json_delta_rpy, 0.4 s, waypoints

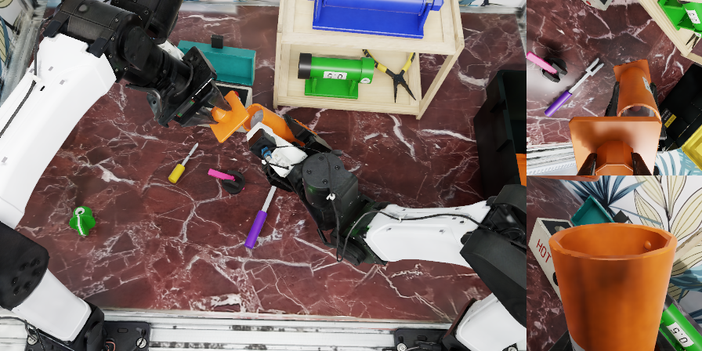R 334 -4 141, 87 43 -23, 48 -67 57, 46. L 314 91 236, 8 -54 -84, 50 -70 50, 26. Camera -49 19 822, 41 0 -91, 2 -100 1

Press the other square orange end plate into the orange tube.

{"right": {"grip": 0.00}, "left": {"position": {"x": 6.4, "y": -12.8, "z": 16.0}, "rotation": {"roll": -2.9, "pitch": -1.8, "yaw": 0.3}, "grip": 0.00}}
